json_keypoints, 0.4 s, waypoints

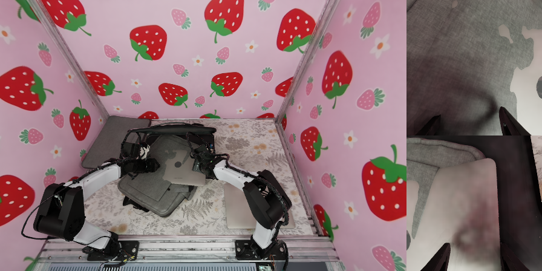R 358 -65 72, 50 22 -84, -14 -93 -33, 60. L 361 189 72, 44 -34 -83, -8 -94 34, 62. Camera -92 -88 879, 63 1 -78, 0 -100 -2
{"right": {"points": [298.0, -90.8, 172.5, 363.8, -27.4, 84.9, 352.3, -102.5, 58.8]}, "left": {"points": [308.1, 230.1, 172.1, 357.6, 150.9, 86.3, 364.4, 227.6, 58.5]}}

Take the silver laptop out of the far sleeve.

{"right": {"points": [275.9, -76.9, 178.2, 341.1, -8.2, 94.4, 331.3, -82.0, 64.5]}, "left": {"points": [285.5, 228.4, 175.8, 331.5, 143.1, 94.1, 341.3, 217.9, 62.5]}}
